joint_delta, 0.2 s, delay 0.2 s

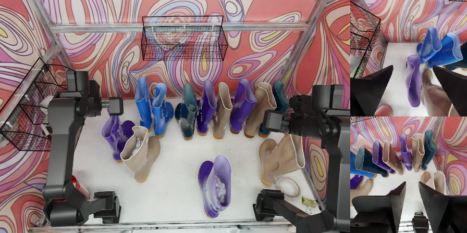R joints -6 57 98 -89 -6 6, 183 -306 364, 67 3 -74, -12 -98 -15, 27. L joints 2 68 93 -70 0 0, 287 312 348, 71 1 -71, 2 -100 0, 86. Camera -208 43 874, 64 0 -77, -1 -100 -1

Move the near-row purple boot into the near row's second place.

R822458470502573665499 L500500500500500500499
